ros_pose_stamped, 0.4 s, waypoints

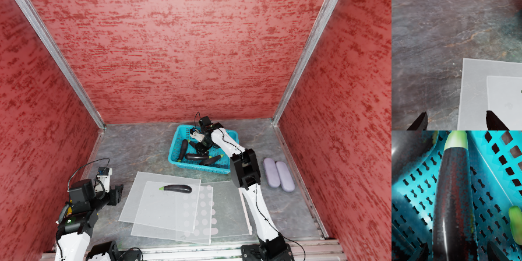R 510 -72 26, 20 26 -95, 72 -70 -4, 55. L 251 317 155, 75 -6 -66, -8 -100 0, 56. Camera -62 -28 881, 64 -1 -77, -4 -100 -1
right_pose: {position: {x: 0.5102, y: -0.0716, z: 0.0259}, orientation: {x: -0.910, y: -0.380, z: -0.142, w: 0.081}}
right_gripper: {position: 0.0550}
left_pose: {position: {x: 0.2509, y: 0.3170, z: 0.1552}, orientation: {x: 0.910, y: -0.037, z: 0.414, w: 0.018}}
left_gripper: {position: 0.0558}

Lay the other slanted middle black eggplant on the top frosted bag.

right_pose: {position: {x: 0.5120, y: -0.0659, z: 0.0216}, orientation: {x: -0.909, y: -0.381, z: -0.149, w: 0.084}}
right_gripper: {position: 0.0562}
left_pose: {position: {x: 0.2504, y: 0.3178, z: 0.1560}, orientation: {x: 0.911, y: -0.037, z: 0.410, w: 0.020}}
left_gripper: {position: 0.0556}
